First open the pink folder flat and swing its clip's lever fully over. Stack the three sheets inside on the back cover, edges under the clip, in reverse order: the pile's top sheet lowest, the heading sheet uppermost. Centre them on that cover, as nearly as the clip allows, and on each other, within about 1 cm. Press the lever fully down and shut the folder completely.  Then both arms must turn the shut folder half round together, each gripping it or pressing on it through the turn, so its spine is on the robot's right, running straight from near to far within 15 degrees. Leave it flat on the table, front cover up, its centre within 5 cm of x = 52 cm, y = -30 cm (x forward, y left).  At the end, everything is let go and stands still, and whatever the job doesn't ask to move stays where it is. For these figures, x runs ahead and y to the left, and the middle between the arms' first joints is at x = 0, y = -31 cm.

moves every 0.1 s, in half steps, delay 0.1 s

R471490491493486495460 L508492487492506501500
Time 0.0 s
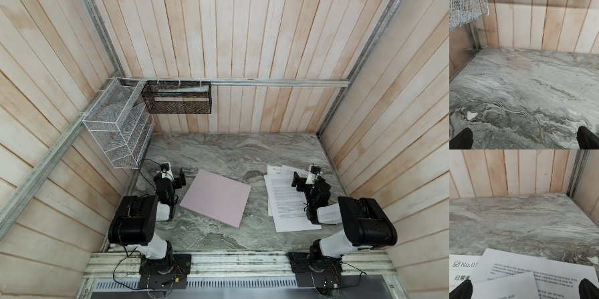C550 R602697378510524597599504489093 L437691379489520597599495512093

R444480484487472492460 L517486472483510503500
R447478487489474492460 L516482476485510504500
R436480483486468489460 L521488469479514505500
R429498476476462486460 L528508466469516505500
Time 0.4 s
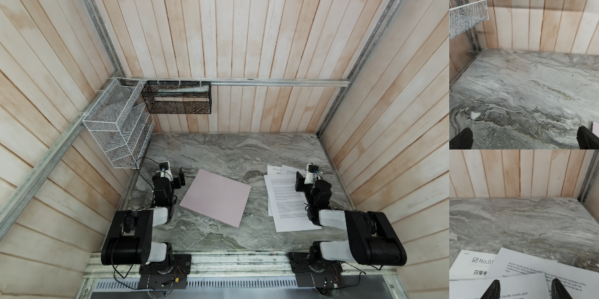C550 R596692377501526597600502498035 L438687376491523597599496510093

R441502478480468488475 L525508474475514504500
R438494473480466486492 L527494474477516504500
R430502468474462486500 L528498468471518503500
R440500472480468488500 L525494474477516504500
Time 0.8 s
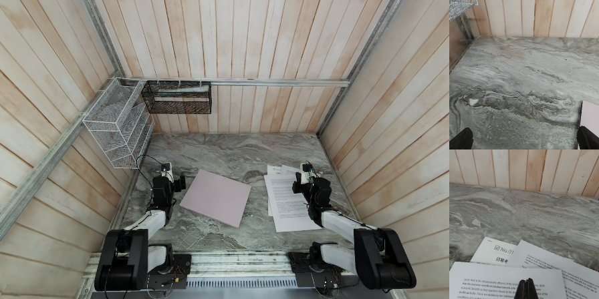C550 R587691374488534593599497514000 L440687371496535594600499505093

R437494467482466487500 L527488472477516504500
R434500458476462486500 L530498465473518506500
R445500464482468489500 L525500470477514504500
R442492460482466487500 L526490466479516503500
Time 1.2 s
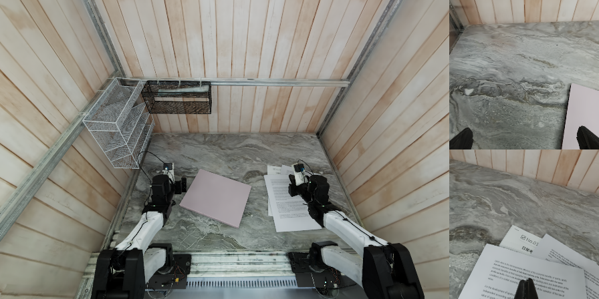C550 R577689369474543587595494531000 L444686367501544590600500498093

R435498453478462486500 L529492462475518504500
R446498460482468489500 L523490469479514503500
R447494455484466487500 L528486468479516503500
R442500446480462486500 L529492460475518504500
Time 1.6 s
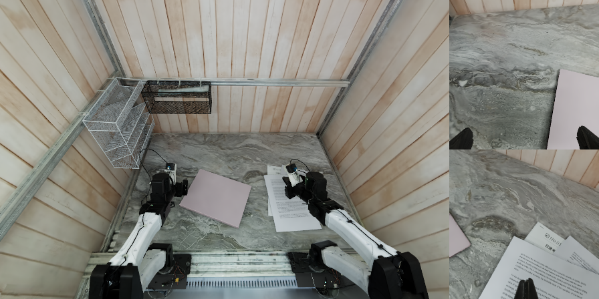C550 R569687364463551578588492547000 L447684363506553585600501492093

R451498453484468489500 L524492467481516503500
R448494449484466489500 L526488464479516503500
R445498440482462487500 L527490458477516504500
R454498448486468489500 L524488466481514503500
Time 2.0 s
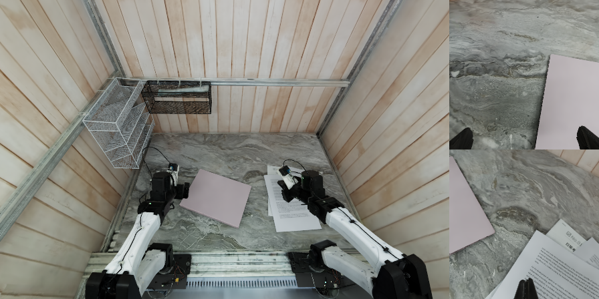C550 R561687357455560566579492561000 L450684358510562578599502486093

R453496443486466489500 L525488462481516503500
R452500435482462487500 L526492456477516502500
R458498446486468489500 L524492466482514501500
R457500440484466489500 L525488462479514503500
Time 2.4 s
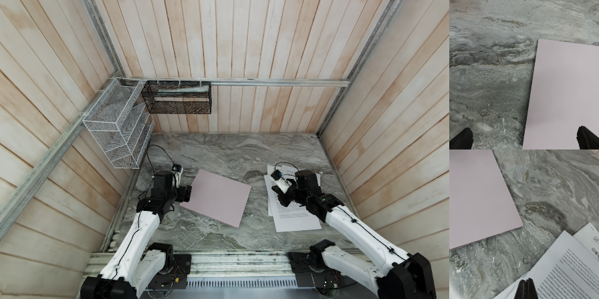C550 R553686350448566554567492574000 L453683353514570570598501479093

R457510432478462486500 L526492456477516502500
R463510441482468489500 L522492463481514503500
R465508441482468489500 L520496463479514503500
R471510440482470489500 L518500463479512503500
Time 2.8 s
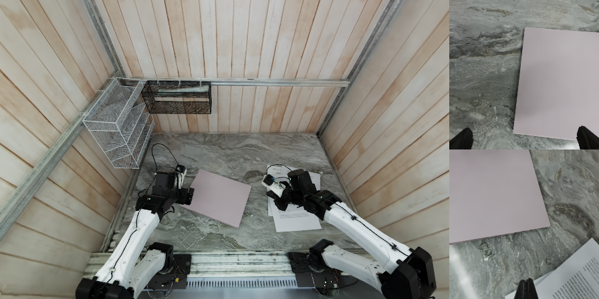C550 R547686342444572540554495584000 L457682349517576563596501473093

R468508438481468491500 L520498463479512503500
R477506454487478494500 L515496472486510502500
R485506459487480494500 L513496474486508502500
R484504461489482494500 L510496477488508500500
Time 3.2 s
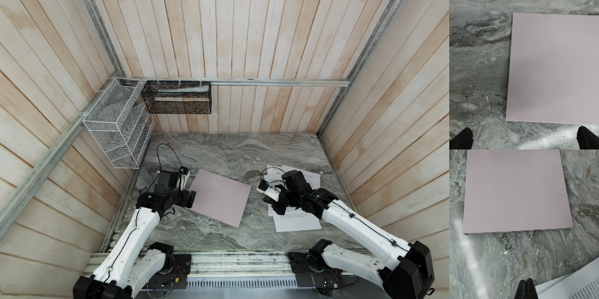C550 R542687335443577529543498590000 L459682344519581556595500469093

R484502463489482494500 L514494478488508500500
R486502463490482496500 L511494482490506500500
R489502468490484496500 L513494482490506500500
R489504470490484496500 L509494483492506499500
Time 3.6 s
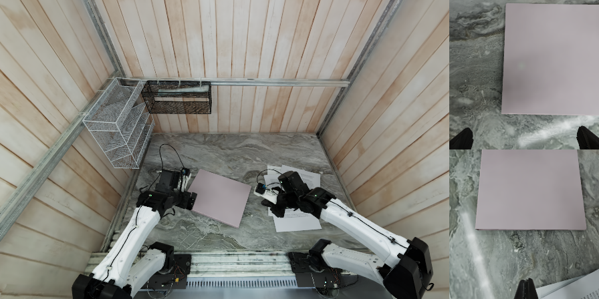C550 R540688332443579522537500593000 L460683342520584551594499466093

R487502469490484496500 L509494485492506499500
R487502469490486496500 L509494485492504499500
R490500474492488497500 L508492487494504499500
R495500479494490497500 L508492491
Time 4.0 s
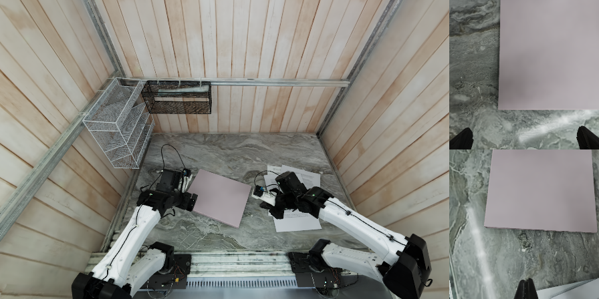C550 R539688329443580518532502595000 L461683341520585548593498464093

R499500484494494499500 L505492493
R498500486494494499500 L505490495
R498498486494494499500 L505490495
R498498486494494499500 L505490497
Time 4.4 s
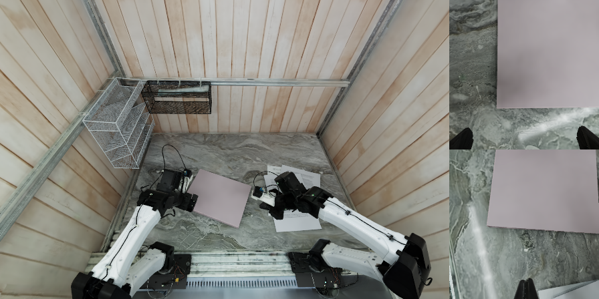C550 R538688328443581516531502595000 L461683340520586547593498464093

R498498488496496499500 L503494496
R499500492 L503498496
R501502494 L501500496
hold
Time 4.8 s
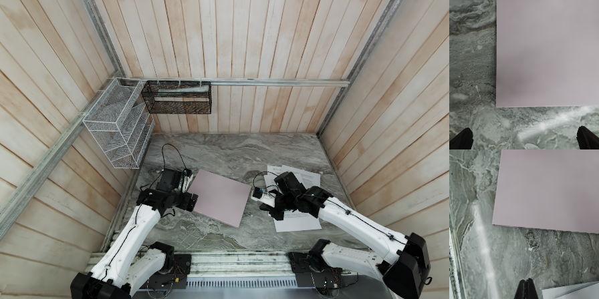C550 R538688327443581514529504596000 L462682340521586547593497463093

hold
hold
hold
R479520492494492499500 L501522484491500505500
R460540485488484498500 L502546466483498507500
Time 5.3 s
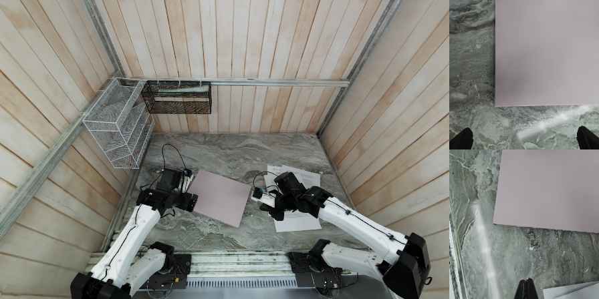C550 R538688326443581513529505596000 L462682339521586546593497463093

R448552483484480497500 L501560456476498510500
R447560487484480499500 L492582450469494513500
R451564490484480501500 L488594451467492517500
R457562491485480504500 L487590457469492517500
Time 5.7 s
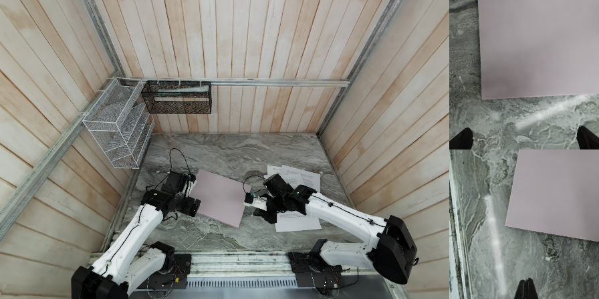C550 R532697323446584499519514597000 L464689335520591537592495461093

R467570492485478504500 L488592465471492517500
R475570492485478504500 L486584477473492514500
R483570491486478502500 L487580484477492514500
R491556490488482502500 L489562490484494511500
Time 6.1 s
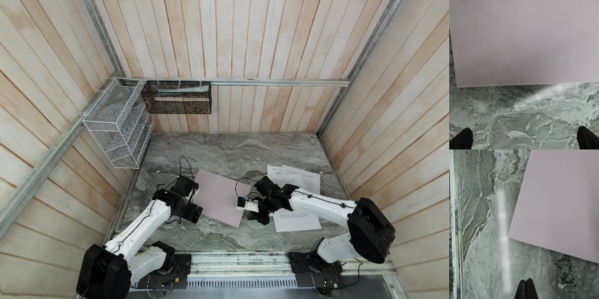C550 R527708322448584486510522597000 L464701330513597521593495463093

R497546493493488503500 L491554492493494507500
R499538496497494506500 L489548494497496506500
R503538496 L489546492497496506500
R507538495 L489540492497496506500
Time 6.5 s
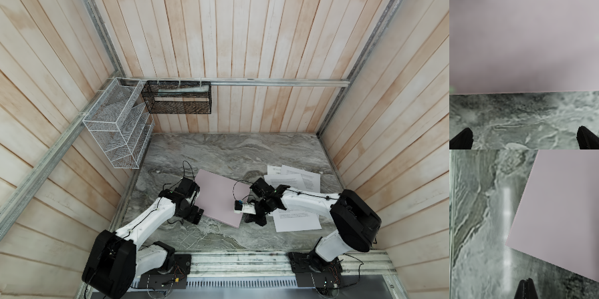C550 R525714321448583480503525597000 L464708330512598517593495464093

R509532495 L489536492499496504500
R509530497 L488534490
R509530495 L488534490497496506500
R511530496 L488534490497498506500
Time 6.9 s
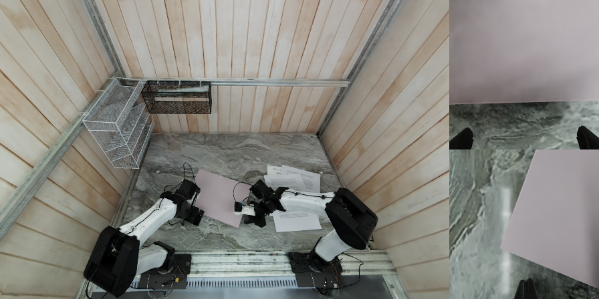C550 R524717321447583480502525597000 L464711330512598518593495464093

R511530494 L488534490497498506500
R511526494 L486530486497498506500
R513522494 L488522486497498506500
R513518492 L488518486495498505500
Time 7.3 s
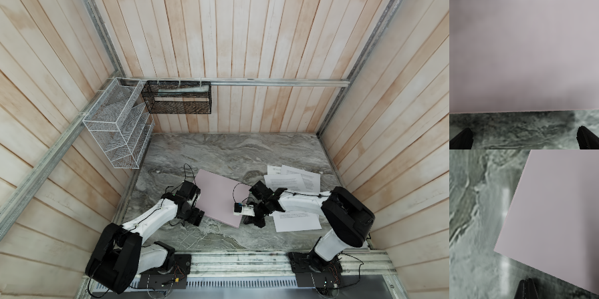C550 R524719322447582480502524597000 L464714331512598518593495464093

R513516492494502497500 L486518486495496505500
R514516490494502497500 L486518486495496507500
R516518490495502495500 L486518486495498507500
R514516490495502495500 L486514486495498505500
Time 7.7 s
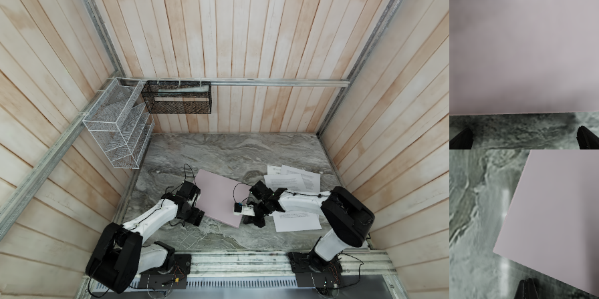C550 R524719322446582480501524597000 L464715331511598518593496465093

R516516490495502493500 L489510490
R516516490495502491500 L493508491
R515516492497502491500 L496508489
R515516492497500491500 L496506489
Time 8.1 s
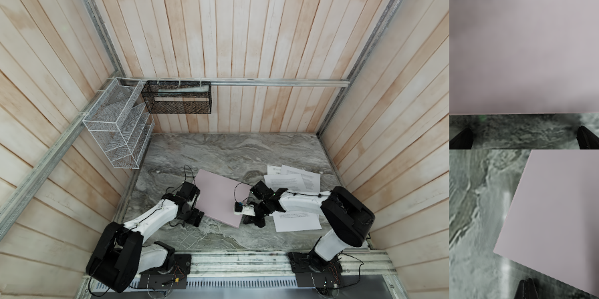C550 R524719322444581480501525597000 L463715330510598518594497465093

R515516492497500491500 L496506489
R515516492498500489500 L496506489
R515516492498502489500 L496506489
R515516492498502489500 L496506489
R515516492498502489500 L496506489
R515516492498502489500 L496506489
R515516492498502489500 L498506489
R517494495498502489500 L498486489
R517474495498502489500 L496468489
R515474496498502489500 L497468491
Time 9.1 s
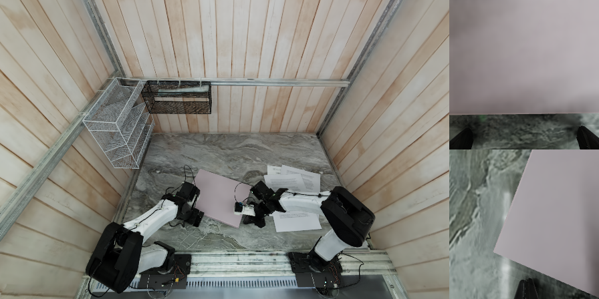C550 R524719321445581479501526597000 L463715330510598518594497465093

R511474498499502494500 L502468500
R490476509 L509474520
R479478517506500503500 L513478531507500497500
R466478523508500503500 L518480548507500497500
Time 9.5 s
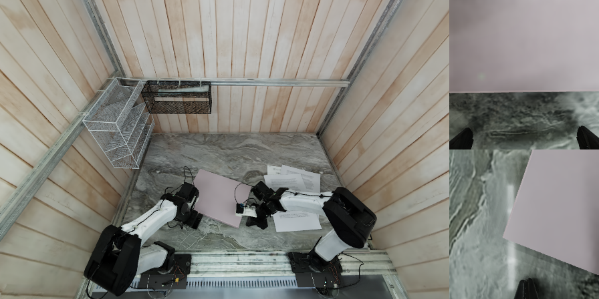C550 R527719319449583477503529596000 L462714327508599513594497465093

R453480529507502505500 L523482559507500497500
R447480526507502505500 L514480561509502495500
R448482522507504507500 L503480557511506496500
R446482517509508508500 L489480553511512496500
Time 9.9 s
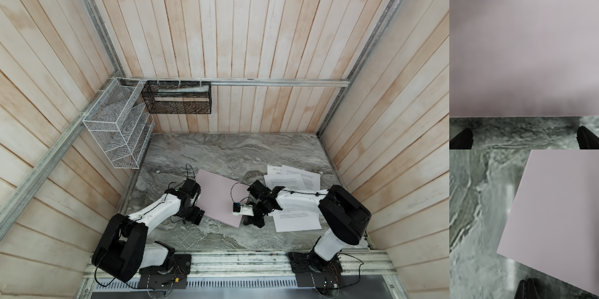C550 R523719321450583476503529596000 L463715332507599512594497466093

R444484517509510508500 L485482552509516495500
R434482519511512508500 L477480563509524495500
R423482524511516510500 L472480572509530493500
R414482528511520510500 L468478580511534494500
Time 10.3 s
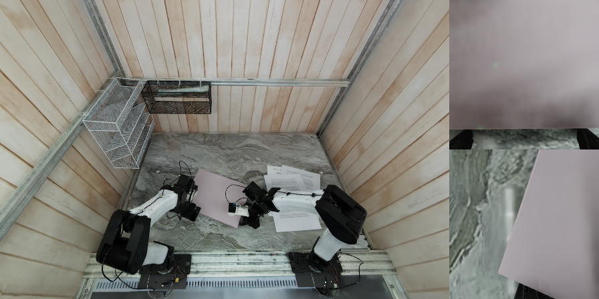C550 R518719320449583479506528596000 L458715336507599511593498462093

R412482532511522510500 L470478580511538494500
R411482534511524508500 L472478581511540494500
R413482536513526508500 L472478582509540493500
R413482536511528508500 L474480583509540493500
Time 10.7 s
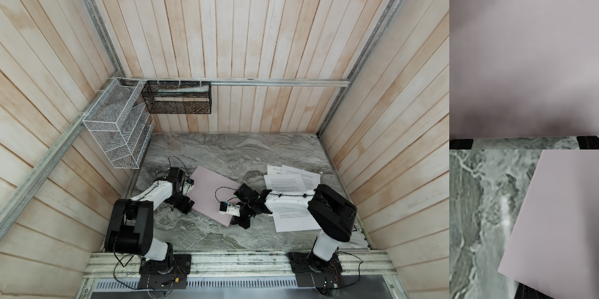C550 R508719322447583484513526596000 L451715345509599510587497452093

R415482536511528508500 L474480583509538493500
R414482538511530506500 L477480579509538493500
R416482541509530506500 L477480579507538493500
R418482541509530506500 L479480580507538493500
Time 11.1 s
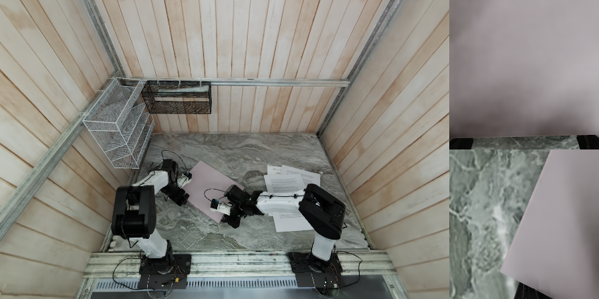C550 R497719325446584493523523595000 L445715356511599511580498439093

R420482543509530506500 L481482580505538493500
R423482546509532506500 L484482581505538493500
R425482548509534506500 L490482582505538493500
R433482550509534506500 L502482585503540492500
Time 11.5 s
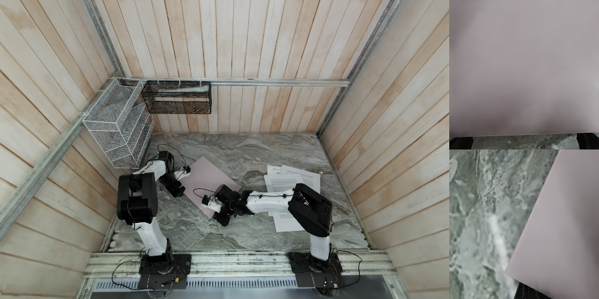C550 R487719329445584500534522592000 L440715367513599509569498428093

R439482551510536504500 L510482587503542492500
R451482549510536504500 L525482583503542492500
R462482546510536504500 L536484575501542492500
R475482540508536503500 L548484563501540492500
